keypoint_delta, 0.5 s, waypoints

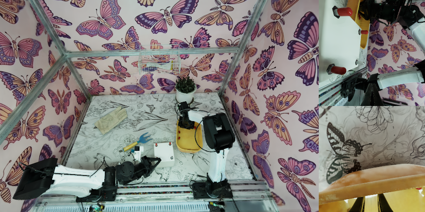R 172 852 533, 8 96 26, 96 -1 -27, 20. L -16 705 246, 84 22 49, 19 -97 11, 0. Camera 874, -1 76 65, 100 2 0

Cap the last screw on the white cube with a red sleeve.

R501506505504500500495500503 L500500500500500499500500499
